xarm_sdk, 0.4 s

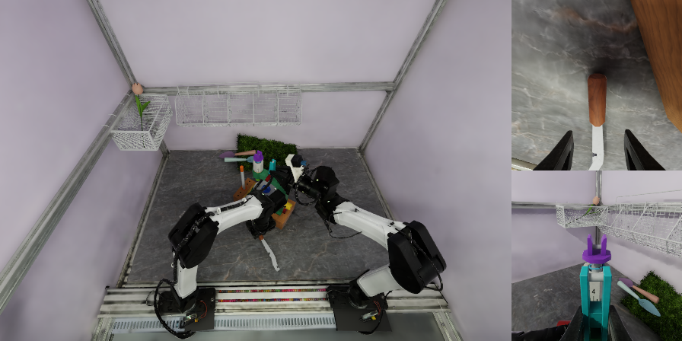R 367 -18 293, 55 84 1, 84 -55 0, 21. L 233 36 59, 4 1 -100, 48 -88 1, 45. Camera -113 59 888, 63 -1 -78, -2 -100 0
right.set_servo_cartesian([367.1, -17.7, 293.0, 12.6, -89.4, -135.9])
right.set_gripper_position(193)
left.set_servo_cartesian([233.2, 35.7, 59.2, 179.2, -2.1, 28.7])
left.set_gripper_position(419)

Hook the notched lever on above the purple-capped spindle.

right.set_servo_cartesian([367.0, -17.8, 293.1, 14.7, -89.3, -138.0])
right.set_gripper_position(131)
left.set_servo_cartesian([235.1, 32.0, 30.4, 177.9, -2.1, 28.8])
left.set_gripper_position(430)
